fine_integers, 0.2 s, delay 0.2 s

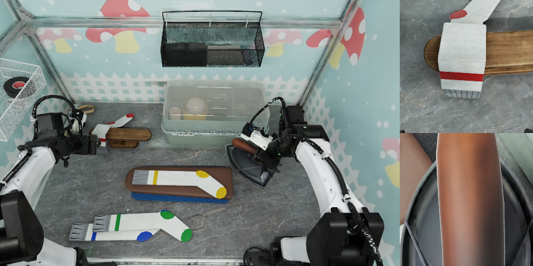R 295 -263 193, 33 33 -88, 77 -63 6, 27. L 413 333 155, 64 -11 -76, -16 -99 0, 84. Camera -114 -30 871, 61 -6 -79, -7 -100 2
29496,-26329,19290,-26152,-12665,-6856,2670,41342,33305,15533,28827,-2382,10650,8351

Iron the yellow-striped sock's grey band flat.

28640,-32637,18751,-27606,-9023,-6728,0,41324,33300,15545,28822,-2386,10669,8374
